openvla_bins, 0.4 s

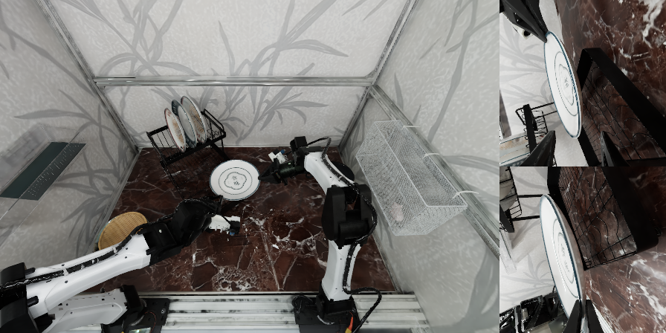R 46 45 777, -87 30 39, 49 59 64, 5. L -107 129 682, 36 -29 89, -22 90 38, 43. Camera 795, 0 -64 -77

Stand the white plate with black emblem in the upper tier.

128 128 128 128 128 128 0 134 117 157 128 129 125 117
